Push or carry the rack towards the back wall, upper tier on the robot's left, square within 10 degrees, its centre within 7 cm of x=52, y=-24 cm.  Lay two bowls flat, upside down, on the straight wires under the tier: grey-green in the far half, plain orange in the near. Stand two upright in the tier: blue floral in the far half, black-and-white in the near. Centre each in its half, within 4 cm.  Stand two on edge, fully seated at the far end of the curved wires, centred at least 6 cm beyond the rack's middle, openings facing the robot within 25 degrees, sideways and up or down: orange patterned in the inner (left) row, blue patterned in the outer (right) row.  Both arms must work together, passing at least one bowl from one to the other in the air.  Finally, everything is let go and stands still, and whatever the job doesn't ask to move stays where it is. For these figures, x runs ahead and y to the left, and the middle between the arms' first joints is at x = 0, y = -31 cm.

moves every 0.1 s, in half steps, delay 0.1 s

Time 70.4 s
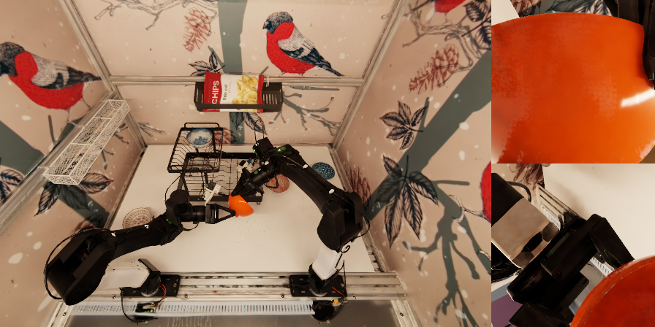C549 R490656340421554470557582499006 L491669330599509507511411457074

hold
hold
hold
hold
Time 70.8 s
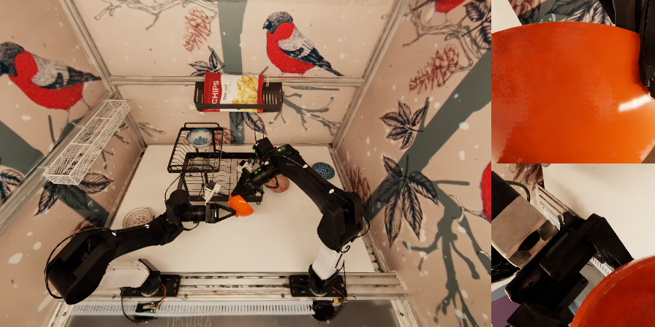C549 R490656341421554470557582499006 L491669330599508508511410457074

hold
L500502500499502502460
L500502500499502502460
L502500499500502500460
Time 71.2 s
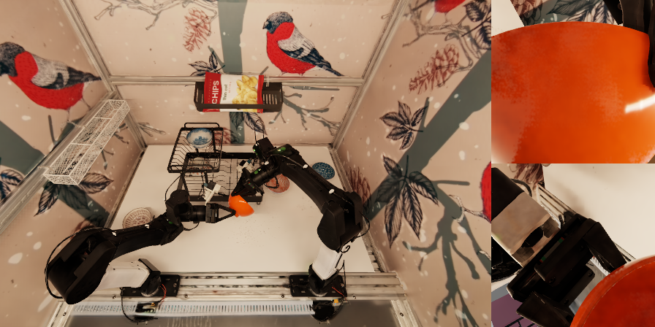C549 R490656340421554470557582499006 L491669330599509508511410458052

L500496500502500499460
L500496500502500499460
L500496500502500499460
L500496500
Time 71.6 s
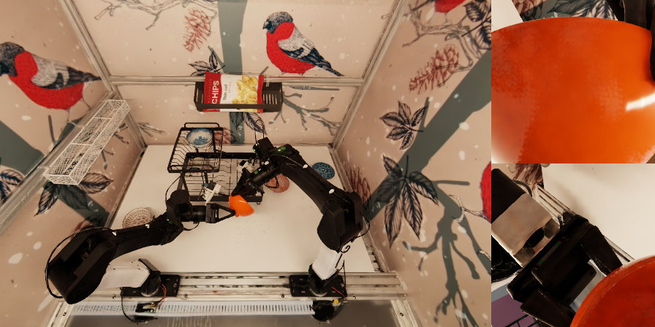C549 R490657341421554470557582499006 L491669330599509507512410458048

L500496500
L500496500
L500496500
L500496500
L500496500
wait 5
L500496500
hold
R500500500500500500535
R500500500500500500535
R500500500500500500524
L499504496
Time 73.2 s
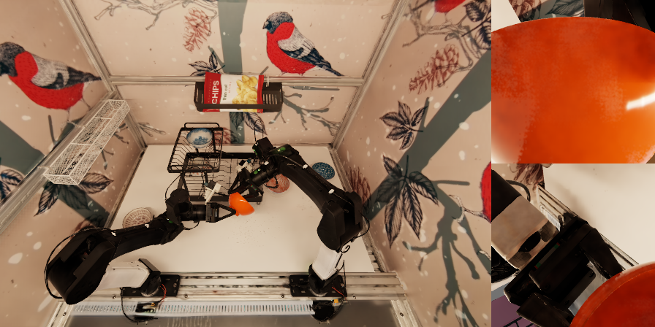C549 R490656341421554470556583500039 L492668331599509508511410457048

L499508496
L499508496
R511496503 L499508498
R518492505 L498508499
R527480515499502498500 L498508499
R532468526504500499500 L498508499
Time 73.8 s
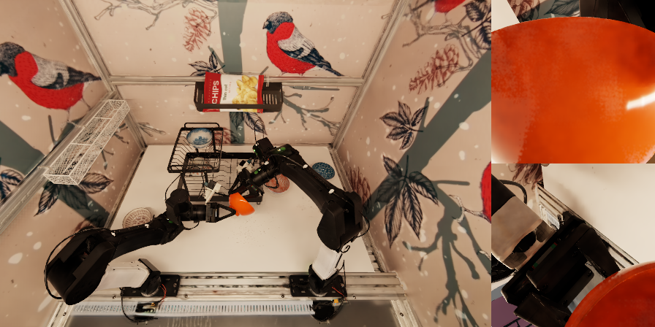C549 R490656341421554470557582499039 L492668330599509507511411457048

R530454547511502501500 L498508499
R527450557516500499500 L498506501
R525456566520500496500 L483502505496496499490
R526466569523500493500 L467500509491490498490
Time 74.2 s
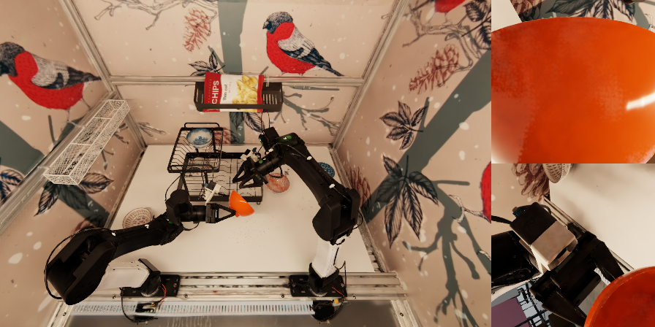C549 R494648352419554476555583504039 L491669330599509507511410457048

R527482550519500493500 L465500508489490497490
R536500546520500490500 L447496511484486494490
R542512546521498488500 L433500513477484494490
R541514549523498487500 L431500512476484495490
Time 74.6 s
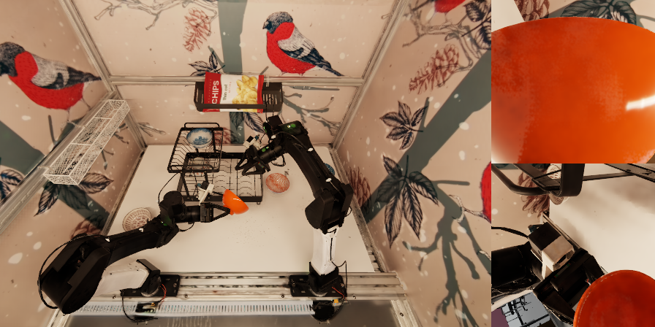C549 R496645360420557482556582511039 L485669332598508515513408462048

R550534544525496486500 L430498510473484493490
R557552531527492484500 L427506507467484493490
R552552522523492485500 L437516504467486493490
R558546529531490485500 L434520502462484492490
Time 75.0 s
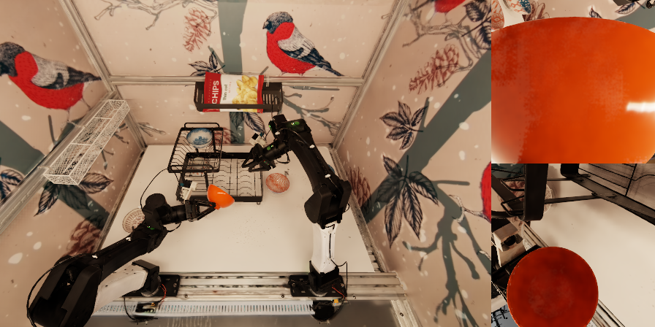C549 R504653367424563486561577518039 L470667337595505531514405472048

R562538536537486485500 L430520503460484491490
R557528531533488486500 L438516503464486492490
R562532534533486486500 L438518503464486490490
R564542536533484484500 L438522501461486488490
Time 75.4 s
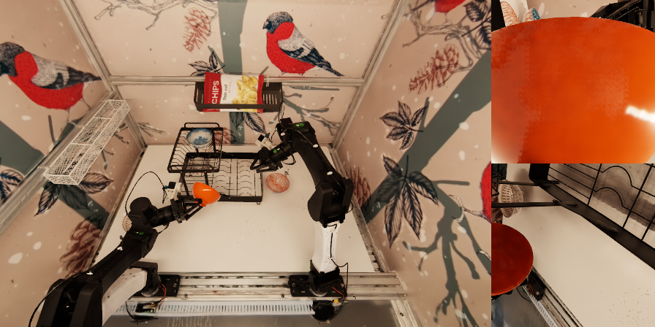C549 R511658371427568490563572529039 L460667339591504541512402482048

R559540533527486484500 L444524500464488490490
R562546536526486482500 L444522500463486488490
R565554537526484482500 L441524498460486484490
R558550533522486483500 L448524498463486486490
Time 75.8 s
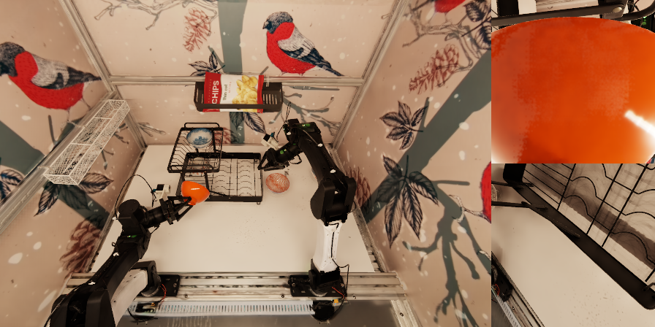C549 R520663377432573496565563542039 L448668341585505553509400495048

R562554536524486483500 L448524498461484482490
R565556539526484482500 L448524498463484479490
R558550533522486483500 L453520497465488481490
R563552538522486481500 L450522500465486479490
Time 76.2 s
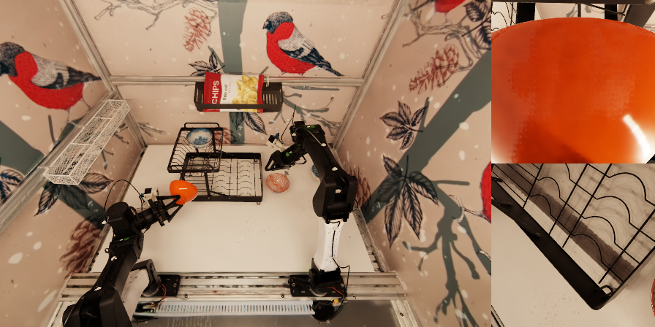C549 R527669381436576500566556551039 L439669343578506562503400506048

R567554539524484481500 L451518502464484477490
R559548533520486484500 L455512503471486477490
R566552535522486481500 L454506507471484477490
R567554537522484481500 L451502512470484475490
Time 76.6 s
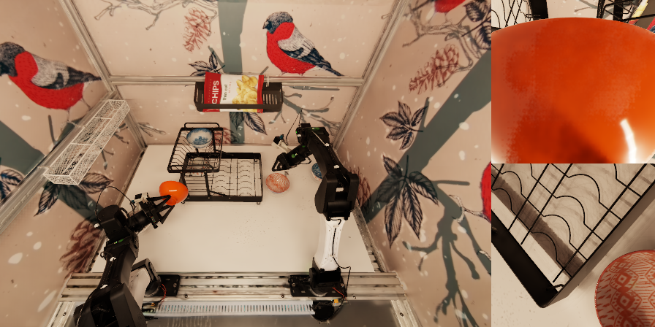C549 R536676387440580505566546559039 L430672344570508571495402517048

R559548533520486482500 L456500513472486477490
R559548531518486482500 L463500517472488477490
R554544528516488485500 L472500518473490479490
R551538525516488485500 L473498520474490481490
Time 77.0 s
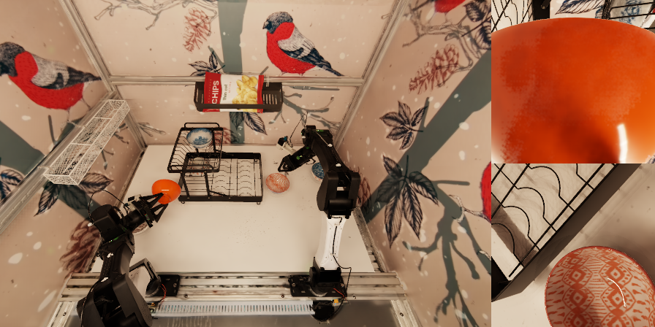C549 R543682392444583509565536567039 L423672346564511576486404525048

R546536522513490486500 L471498521476488482490
R535530515509492487500 L477502515479490483490
R531526514507492490500 L484504515479492485490
R528522511505494490500 L488502516481494485490
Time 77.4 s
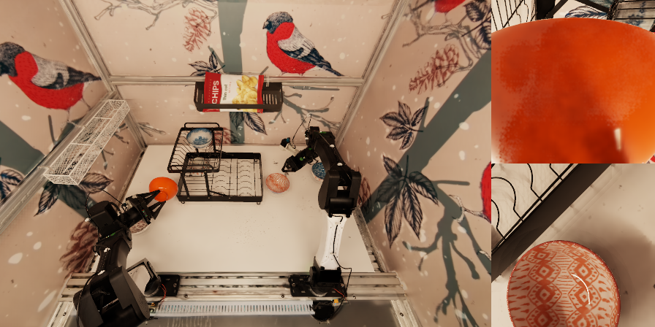C549 R548686395447584513563529572039 L420672349561513578480407531048

R529522508505496490500 L489498518483494486490
R529522508505496490500 L490498515483494486490
R529522508504496491500 L492496517484496488490
R529520508504496493500 L493494519487496489490
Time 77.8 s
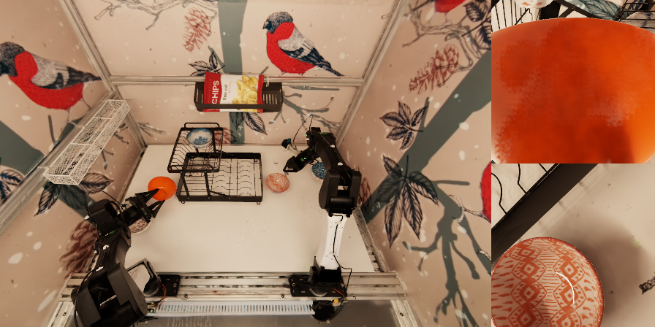C549 R551688397449585514562525574039 L418673351558515580475410535048

R527520507502498493500 L494496516487498489490
R522516504502498493500 L495500510489498491490
R517512501500498494500 L496498507491500492490
R512512499498498494500 L499496504491500492490
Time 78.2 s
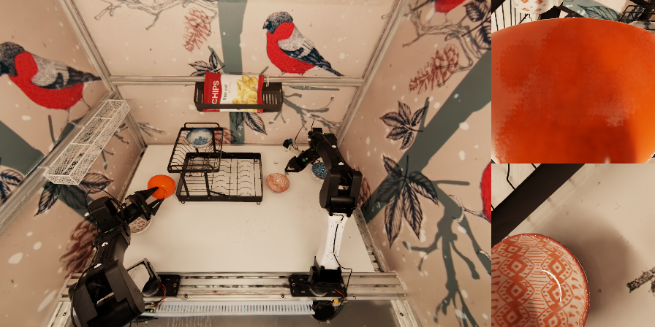C549 R553689398449585516562523575039 L417672353557517580474411537048

R512512497498500494500 L499496504492500494490
R512512497498500494500 L499496504494500493490
R513512496496500495500 L501496502494502493490
R512508497 L501498502494502493490
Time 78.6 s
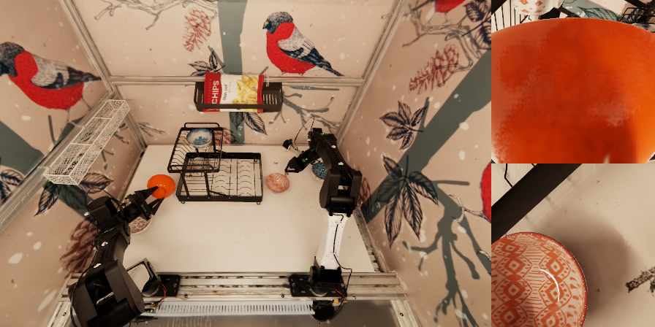C549 R553690398450585516562522575039 L417672353557517581473412538048

R510504497 L502500499494502495490
R506502498
L503502497
R500496500
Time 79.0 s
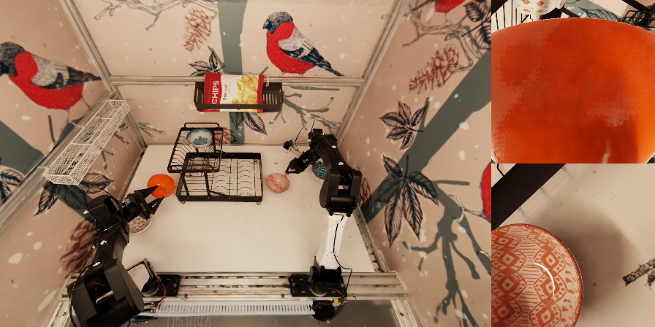C549 R554691398451586515562522575039 L417672353557518580471413540048

R498494501
R498496501
hold
hold
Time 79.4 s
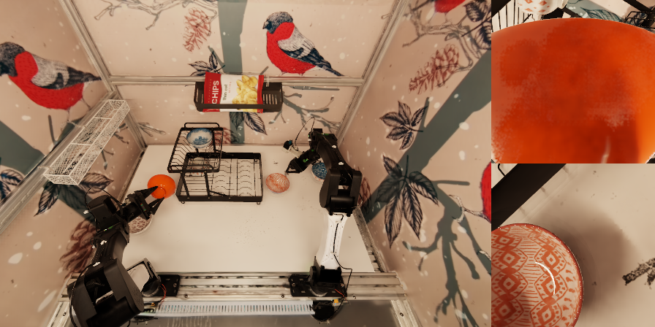C549 R554690398451586515562522575039 L417672353557518580471414541048

hold
hold
hold
hold
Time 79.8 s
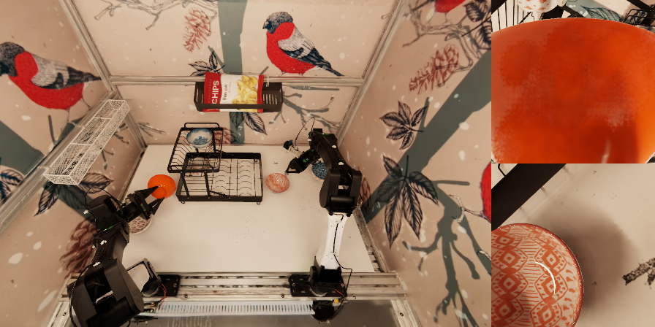C549 R554690398451586515562522575039 L417672353558518580471414541048

R496508501 L498498515498498499490
R495516504 L498498530493496498490
R485546506 L499498554486494494490
R478574510 L498500573481490493490
R479574508 L494500566484488496490
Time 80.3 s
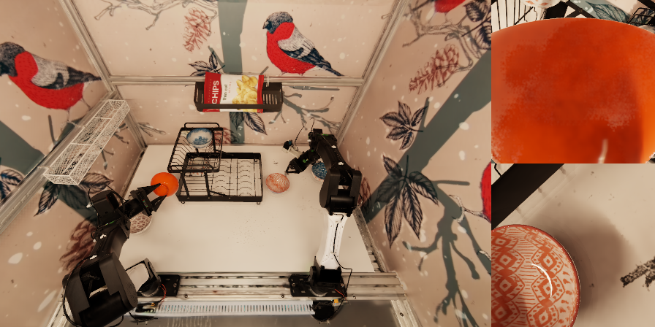C549 R554693398452586515562522575039 L419672357561520577470417546048

R471570515 L494498573481486493490
R466564518 L496496578478486490490
R473546516506502500500 L494498564483488492490
R481536512 L496500566480492489490
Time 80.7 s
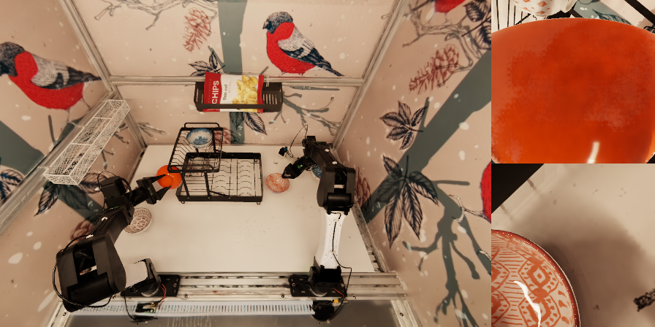C549 R550704399451586513561523576039 L422671370562526574466424555048

R489524512 L499504569475494484490
R495516510 L499506584467498480490
R493516504 L505512582462500478490
R494516500 L503516568457498473490
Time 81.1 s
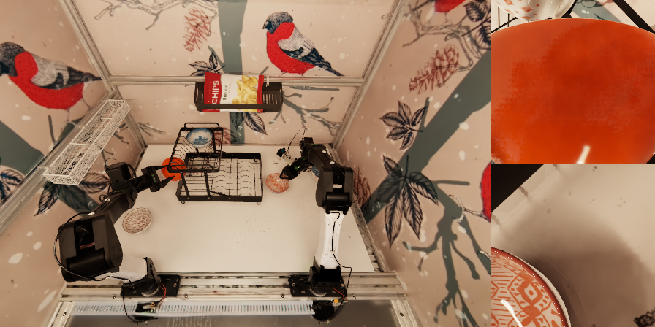C549 R549706400451586516561521576039 L422670381565528570463431562048

R493516498 L507518554452500470490
R494516495 L516522527453510468490
R494516495 L528526502457520467490
R494512495 L536528479463530465490
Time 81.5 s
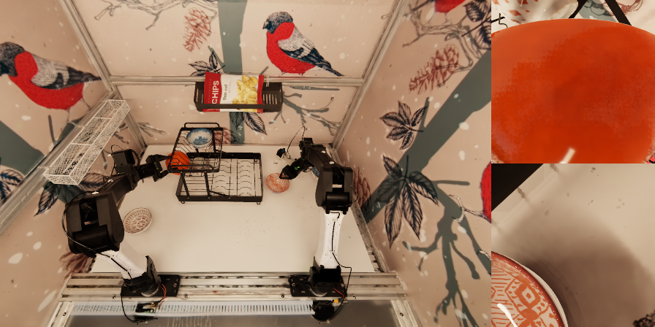C549 R549706400451586516562521576039 L423670391570532563458447574048

R498506501 L541526467466538462490
L544522466469540463490
L547518468471540463490
L554530472464536475490
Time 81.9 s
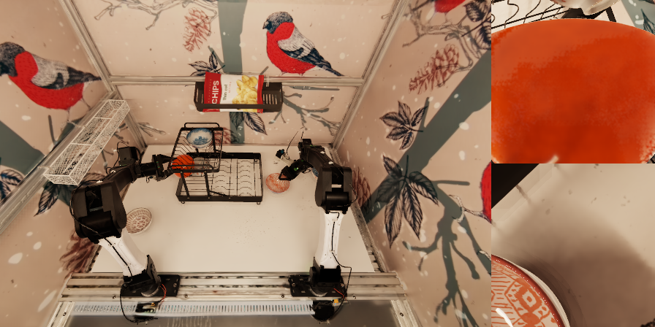C549 R548708400451586516562522575039 L427673391584528547464463586048

L558542477459530487490
L557556475456524506490
L551564469454520520490
L538572464453516532490
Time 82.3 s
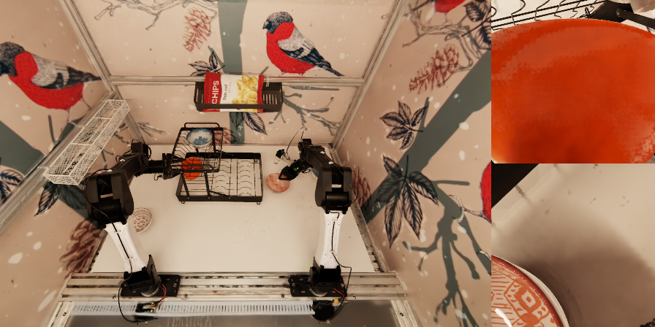C549 R548708400451586516562521575039 L435677392591530530478474594048

L527580463453514541490
L515582458455512544490
L508580454458510541490
L502570456462508536490
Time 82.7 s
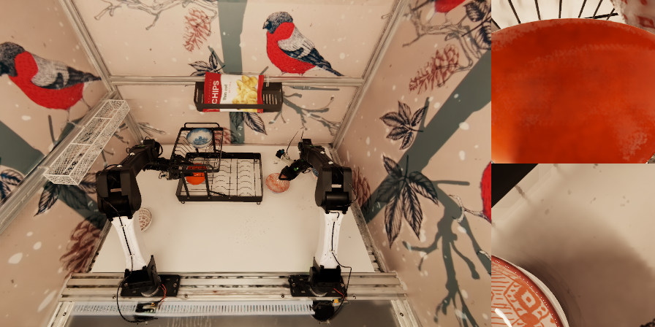C549 R548708400451586516562522575039 L441684391586549518490482598048

L498562457465506531490
L495554462470506527490
L494548464472506525490
L494546464473504522490
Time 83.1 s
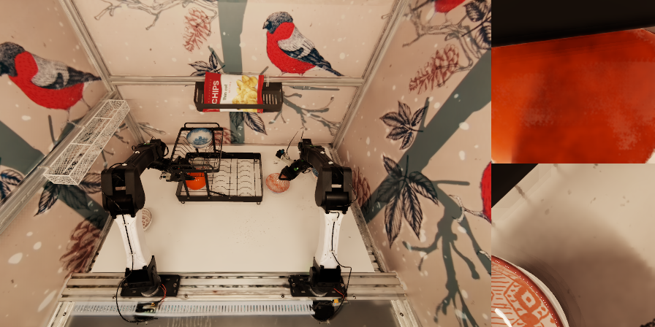C549 R548708400451586516562522575039 L442690389578561511496488599048

L494540466474502518490
L496540466475502514490
L495540468477502513490
L496536470478500510490
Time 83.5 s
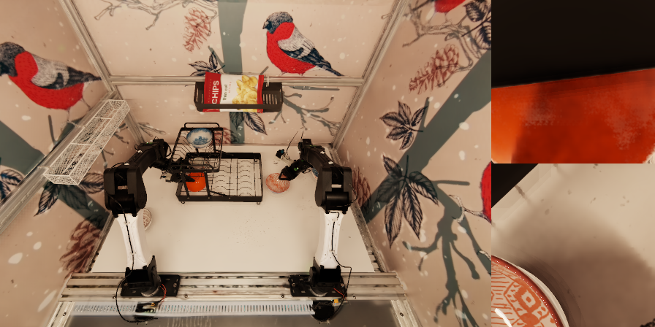C549 R548708400451586516562522575039 L441693388574567507499490600048

L496530470479500508490
L496526470479498506490
L496524472480498504490
L496524472480498504490
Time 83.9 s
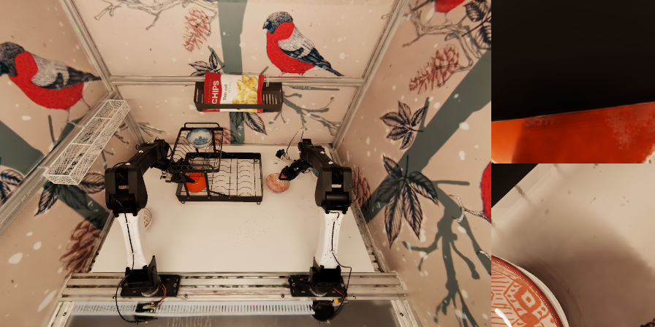C549 R548708400451586516562522575039 L441694388573568506500491600048

L498524471480498504490
L498522471480498504490
L499518475484500503490
L499514482488500501490
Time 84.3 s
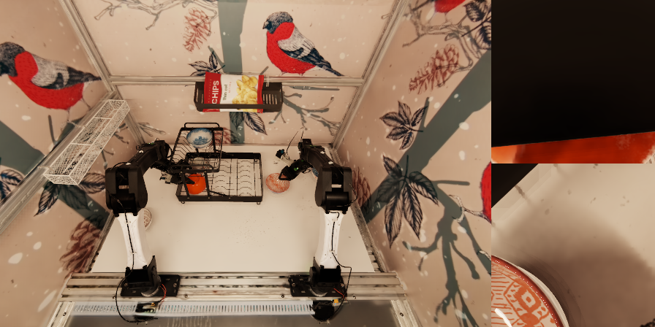C549 R548708400451586516562522575039 L441696386571570503500496600048

L501508489492500500490
L501502496
hold
hold
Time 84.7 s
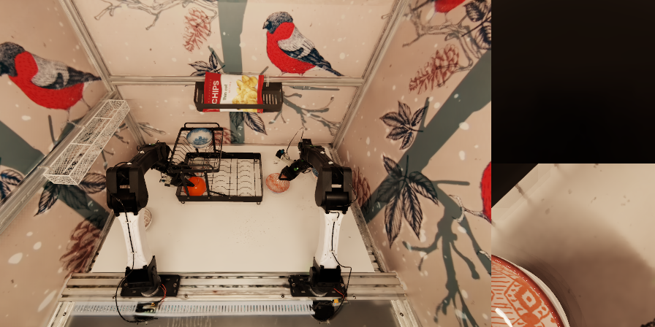C549 R548708400451586515562522575039 L441697384571570500500500600048

hold
hold
R500498500500500500461 L501498502502500499516
R500498500500500500461 L501498502502500499516
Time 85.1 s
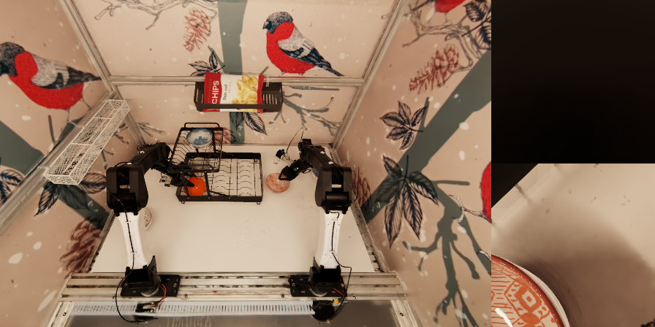C549 R548708400451586515562522575028 L441697384571570500500500600048

R498498501500500500484 L501498502502500499515
R501500502500500500495
R501500502500500500495
R501500502502500499495
R501494502 L499496502
R501488502 L495494504
R507462504508498498495 L490488503
R514438504513496494495 L484482503
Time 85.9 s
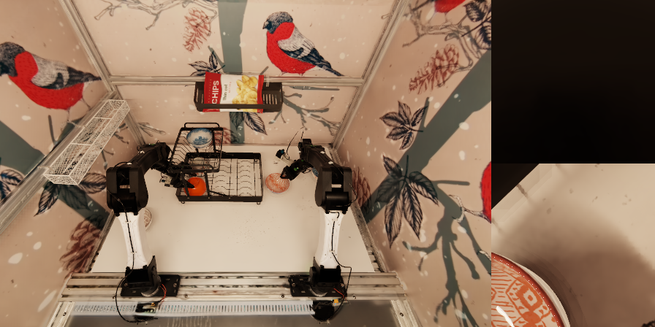C549 R548708400451586515562522575006 L441697384571570500500500600063

R521412508526488490495 L475472501
R522390510540482488495 L465466502
R512372513551478488495 L441468490502498506500
R500366515557478488495 L423476478499498513500
